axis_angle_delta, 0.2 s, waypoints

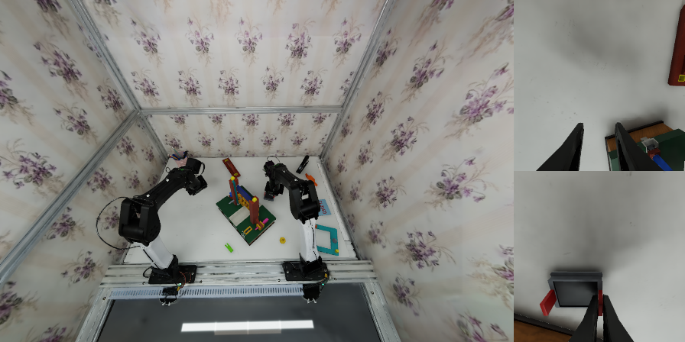R 400 -187 34, 5 -6 -100, -28 -96 5, 4. L 399 235 111, 35 -1 -94, 53 -82 21, 37. Camera -128 -71 883, 65 -1 -76, -2 -100 0

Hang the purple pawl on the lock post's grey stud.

right position: 0.4 0.6 2.9; rotation: 0.92 -0.37 -0.09 2.6; gripper: 0.0
left position: 1.5 5.1 0.6; rotation: 0.50 -0.86 -0.08 13.4; gripper: 2.8
